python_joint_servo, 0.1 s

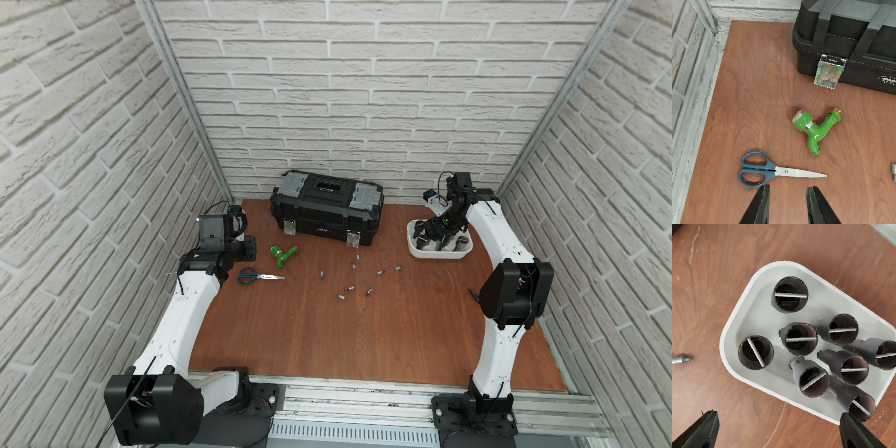R joints 5 120 117 -65 -1 -27, 490 -264 169, 36 5 -93, 50 -86 15, 80. L joints 5 69 62 -37 0 1, 350 333 234, 71 6 -70, 7 -100 -1, 21. Camera -93 37 870, 64 5 -77, 6 -100 -1
right.servo_j([0.080, 2.097, 2.037, -1.130, -0.021, -0.471])
right.gripper.move(0.080)
left.servo_j([0.086, 1.203, 1.088, -0.650, -0.004, 0.009])
left.gripper.move(0.021)

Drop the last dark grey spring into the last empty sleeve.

right.servo_j([0.021, 1.979, 1.844, -0.901, -0.016, -0.077])
